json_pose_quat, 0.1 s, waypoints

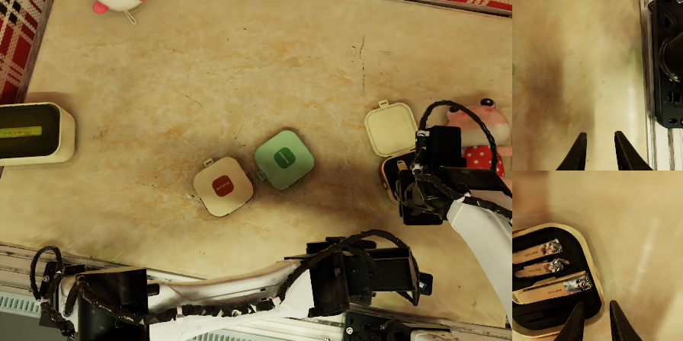R 271 -302 37, 4 -17 -98, -98 -18 -1, 22. L 122 -211 86, 0 -48 -88, -100 0 0, 25. Camera 153 -4 750, 18 3 -98, 16 -99 0
{"right": {"position": [0.271, -0.302, 0.037], "rotation": [0.052, 0.763, -0.640, 0.070], "gripper": 0.022}, "left": {"position": [0.122, -0.211, 0.086], "rotation": [0.176, 0.687, -0.683, 0.175], "gripper": 0.025}}

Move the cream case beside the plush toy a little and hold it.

{"right": {"position": [0.266, -0.301, 0.027], "rotation": [0.058, 0.765, -0.638, 0.062]}, "left": {"position": [0.123, -0.211, 0.086], "rotation": [0.177, 0.686, -0.684, 0.175], "gripper": 0.026}}
